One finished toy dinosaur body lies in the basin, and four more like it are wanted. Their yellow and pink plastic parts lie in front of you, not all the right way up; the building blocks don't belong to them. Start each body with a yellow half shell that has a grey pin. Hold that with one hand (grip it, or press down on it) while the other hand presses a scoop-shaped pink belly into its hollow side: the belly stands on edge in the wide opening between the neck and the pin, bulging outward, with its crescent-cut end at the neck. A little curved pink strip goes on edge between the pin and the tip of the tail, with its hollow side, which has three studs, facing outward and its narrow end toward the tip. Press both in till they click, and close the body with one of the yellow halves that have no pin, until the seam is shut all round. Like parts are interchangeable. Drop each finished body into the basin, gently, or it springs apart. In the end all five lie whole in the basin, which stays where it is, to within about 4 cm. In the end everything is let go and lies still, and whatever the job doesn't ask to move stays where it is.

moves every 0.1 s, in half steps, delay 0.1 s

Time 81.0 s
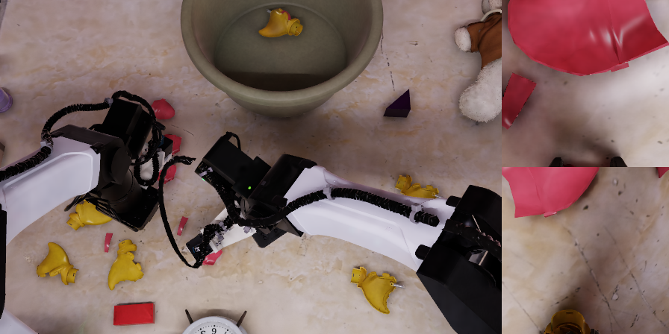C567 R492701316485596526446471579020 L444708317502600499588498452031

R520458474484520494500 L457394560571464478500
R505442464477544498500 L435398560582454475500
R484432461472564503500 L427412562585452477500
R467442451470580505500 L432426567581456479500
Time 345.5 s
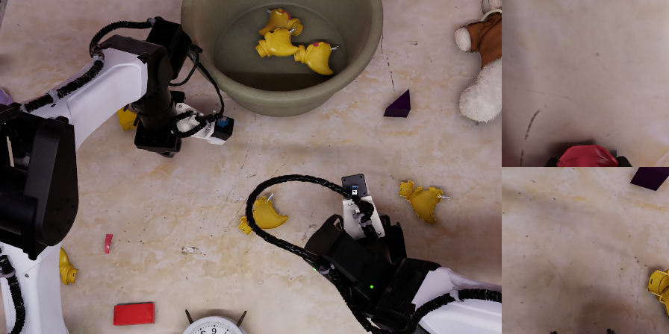C567 R536698313509564576597478507031 L456707349498600496488496401036

R502450524551522537500
R501456522546520534500
R502464518541520531500
R500468516538518530500
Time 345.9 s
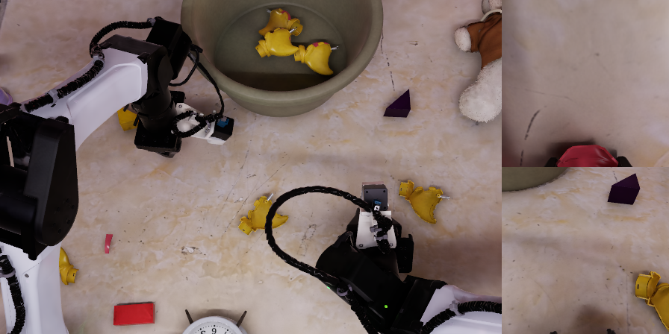C567 R539697314509551586599488496031 L456707349498600496488496401036

R500468515536516530500
R495474514532514529500
R493480512528510528500
R495492512521508519500
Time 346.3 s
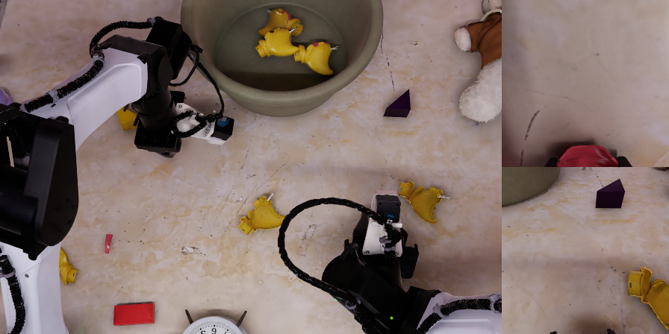C567 R541699314511542590599496490031 L456707349498600496488496401036

R500504508516506513500
R500508508512506505500
R501510506509506502500
R500502506509504502500
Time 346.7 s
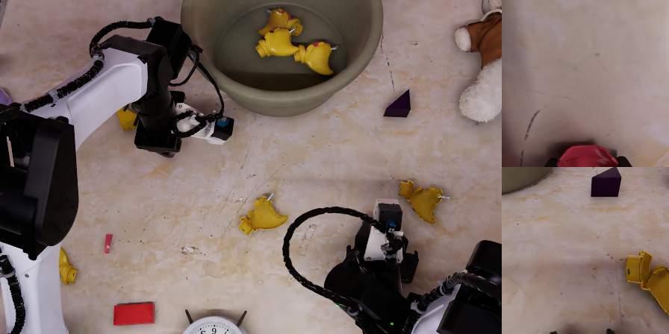C567 R543705313512542590599495489031 L456707349498600496488496401036

R500496506507504502500
R497494505505502503500
R497492505
R497492505
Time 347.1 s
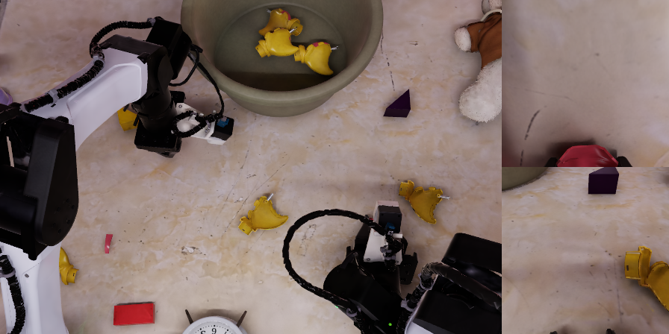C567 R543706314513540591599495488031 L456707349498600496488496401036

R497492505
R497492503
R497492503
R497494503
R497494505
R499494504
R497494503
R497494503
R497494503
R499494504
R499494502
R499494502
R499496502
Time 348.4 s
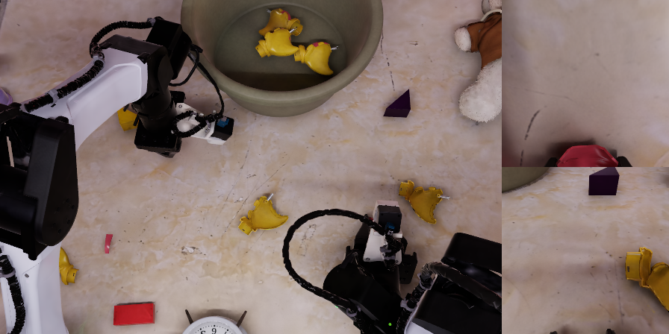C567 R543706314513540591599496488031 L456707349498600496488496401036

R499496502
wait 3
R500504500
R500510500
R500510500
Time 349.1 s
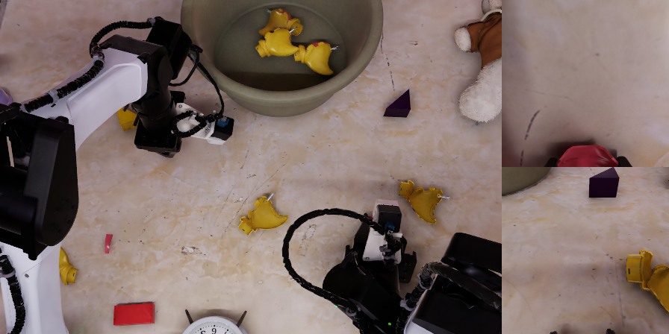C567 R543705314513539591599497487031 L456707349498600496488496401036

R501512498
R501510498
R501508498
R504510499
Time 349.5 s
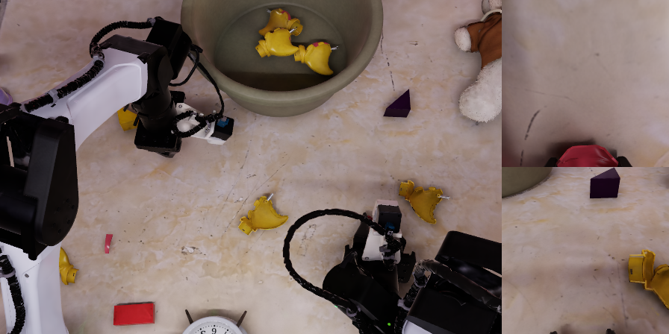C567 R542706314513538591599498487031 L456707349498600496488496401036

R504510499
R503508497
R501504498
R501504498
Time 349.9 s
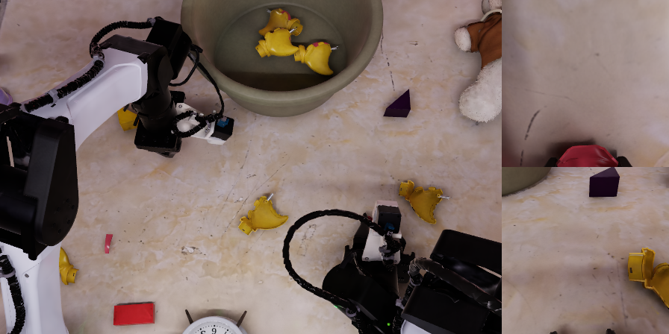C567 R542706314513538591599497487031 L456707349498600496488496401036

R501504498
R501504498
R501504498
R501504498
R502504500
R502504500
R501504498
R501504498
R501504498
R502504500
R501504498
R501504498
R501504498
R501504498
R501504498
R502504500
R502504500 L478470469494498501500
R501504498 L457442437488496503500
R501504498 L489414414492494502500
R501504498 L528392408500494500500
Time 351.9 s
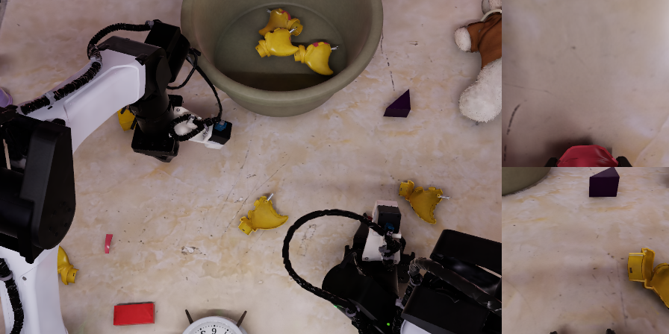C567 R542706314513538591599497487031 L455705345497600493489492401036

L585408419504494499500
L622440420
L636474425497492503500
L635484439497486503500
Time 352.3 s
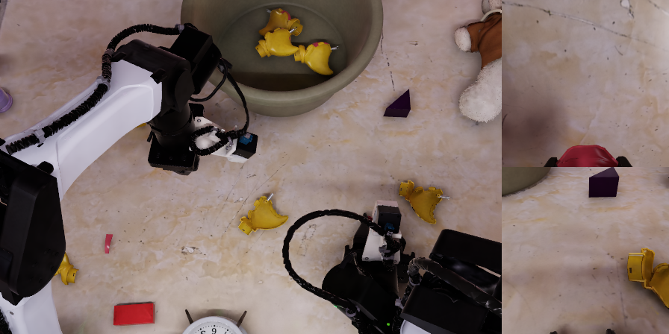C567 R543706314513538591599497487031 L469691333498600495487495401036

L633502454497484505500
L634516458495484505500
L628526468495486505500
L624530477497488505500
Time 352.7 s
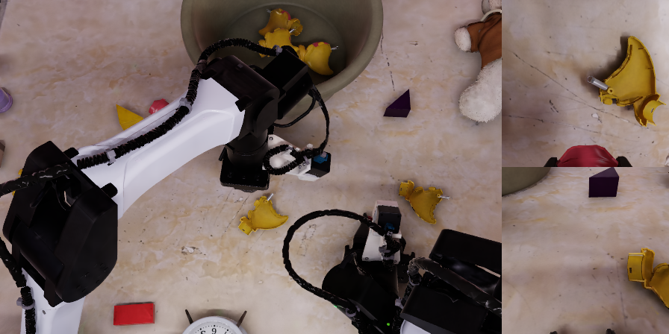C567 R543706314513538591599497487031 L495692326497600495487495401036

L611536497500488500500
L599542508501490498500
L565548521502492500500
L542550529502494500500
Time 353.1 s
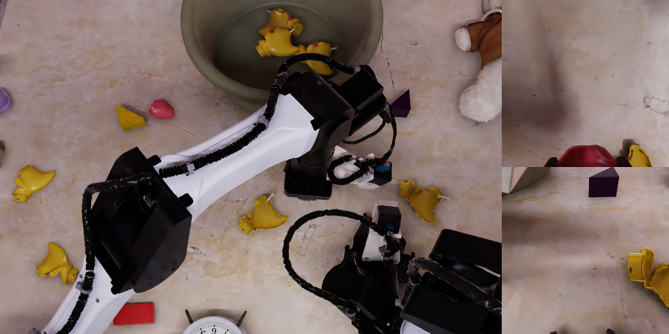C567 R543706314513538591599497487031 L516698325499600497489497401036

L511542528
L496534524499496502500
L489522521
L489514521
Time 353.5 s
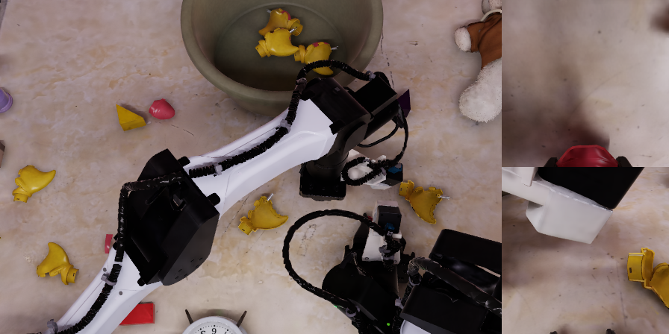C567 R543706314513538591599497487031 L519706328498600496490496401036

L492508518
L495506514
L497506511
L497506511
